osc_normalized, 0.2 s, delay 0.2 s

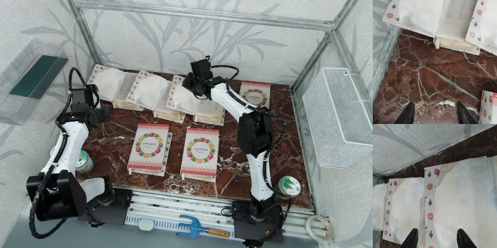R 509 20 178, 62 41 -67, -9 -82 -57, 44. L 300 370 183, 64 14 -76, 22 -98 0, 45. Camera -183 -19 918, 54 3 -84, 9 -100 2

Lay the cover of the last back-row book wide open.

[-0.073, -0.133, -0.066, 0.009, -0.026, -0.099, 0.05, 0.000, 0.000, 0.000, 0.000, 0.000, 0.000, 0.05]
